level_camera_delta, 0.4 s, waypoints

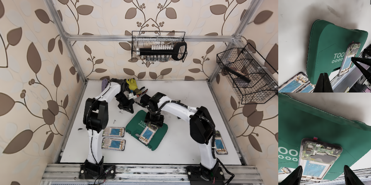R 88 808 386, -2 99 -14, 95 -3 -30, 70. L -52 785 479, 47 84 -26, 77 -54 -34, 0. Camera 899, 0 77 63, 100 1 0

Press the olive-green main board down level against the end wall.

R501502532515502498501 L503490500502500497500
